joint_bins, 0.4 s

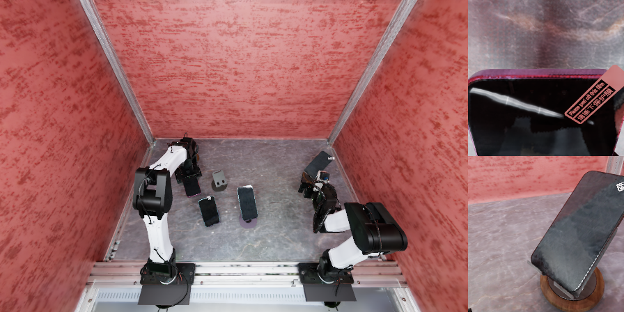R joints 1 91 13 62 9 6, 367 -331 106, 95 -16 -26, -17 -98 -3, 95. L joints -6 116 92 -63 -2 -29, 389 269 77, 3 4 -100, 39 -92 -2, 71. Camera -118 59 877, 64 -1 -77, 0 -100 1

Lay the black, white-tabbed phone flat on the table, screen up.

128 128 128 128 128 128 254 130 134 111 151 129 131 155
